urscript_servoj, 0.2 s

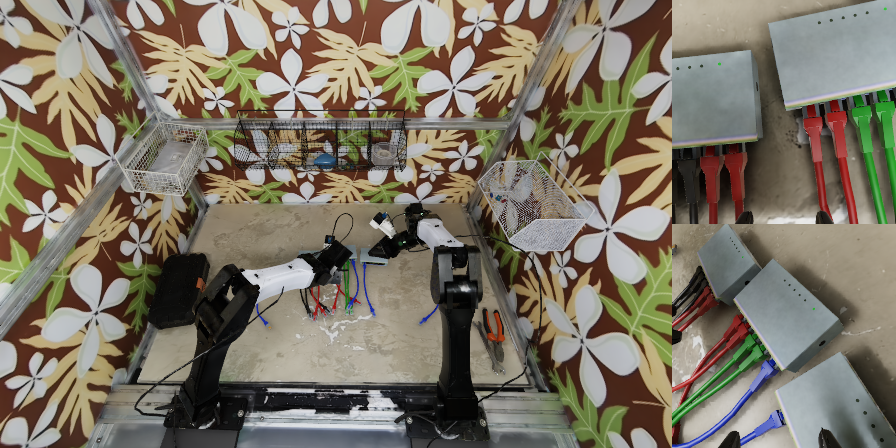R joints 3 136 109 -52 -50 -42, 479 -145 74, 7 77 -63, 78 -43 -45, 42. L joints -43 121 86 -26 -23 -33, 407 12 55, 56 -1 -83, -8 -100 -5, 29. Camera -97 -48 886, 65 4 -76, 4 -100 -2
servoj([0.0454, 2.3691, 1.8948, -0.9147, -0.8672, -0.7361]) # right
rq_move(144) # right
servoj([-0.7517, 2.1183, 1.4946, -0.4560, -0.4066, -0.5774]) # left
rq_move(178) # left

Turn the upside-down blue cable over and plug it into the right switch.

servoj([0.0562, 2.2622, 1.7912, -0.7824, -0.9686, -0.5724]) # right
rq_move(143) # right
servoj([-0.6858, 1.9920, 1.3672, -0.4398, -0.2966, -0.4823]) # left
rq_move(175) # left
